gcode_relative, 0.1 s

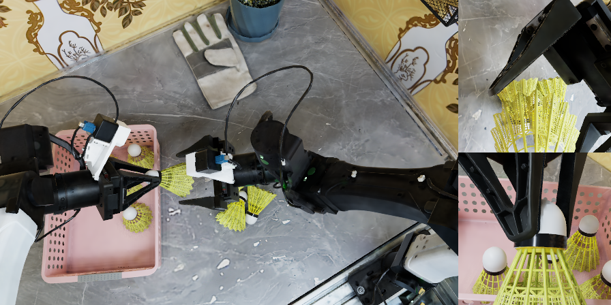R 336 -15 140, 41 87 -26, 91 -40 9, 82. L 356 41 174, -15 -86 -48, -81 -17 56, 25. Camera 159 -3 745, 28 -16 -95, -49 -87 0

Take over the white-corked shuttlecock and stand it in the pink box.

T1 G91 G1 X-1.4 Y-2.0 Z1.2 A0.1 B1.9 C-4.1 S83.1
T2 G91 G1 X-0.7 Y7.5 Z6.2 A1.6 B-0.6 C0.3 S19.0
